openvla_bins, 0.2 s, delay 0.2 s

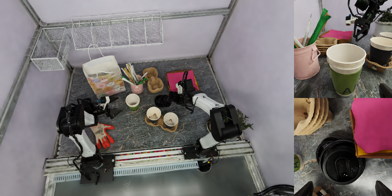R 164 12 1025, -48 10 87, 86 26 44, 84. L -182 41 975, 94 -29 18, 34 81 -48, 92. Camera 979, -2 -49 -87

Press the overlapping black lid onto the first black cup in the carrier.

124 131 134 128 127 128 228 128 128 128 128 128 128 255
